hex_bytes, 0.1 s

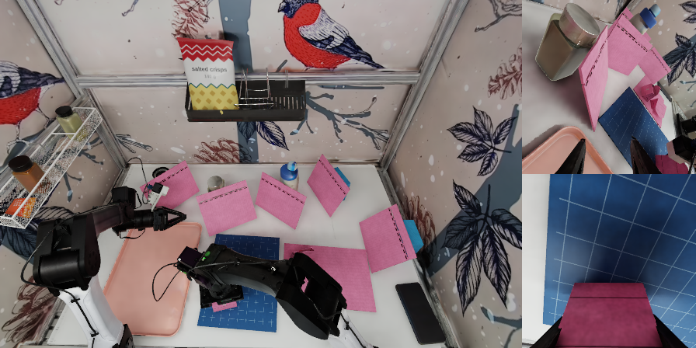R -126 834 260, -2 100 -1, 98 2 22, 70. L -282 763 502, 91 32 28, 42 -67 -62, 43. Camera 875, -1 74 67, 100 2 0

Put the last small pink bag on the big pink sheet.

8008067897F77F88054838008008008008008008E9
